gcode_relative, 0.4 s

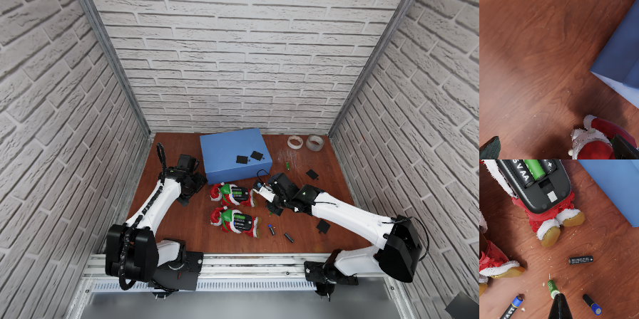R 234 -49 135, 38 30 -88, 86 -46 22, 0. L 260 275 118, 33 -7 -94, 76 -58 30, 94. Camera -135 83 886, 61 1 -79, 7 -100 4

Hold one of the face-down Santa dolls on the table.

T1 G91 G1 X-32.8 Y33.6 Z13.5 A-3.5 B5.0 C9.1 S0.3
T2 G91 G1 X-20.1 Y-12.7 Z8.3 A-6.8 B6.4 C5.0 S93.6
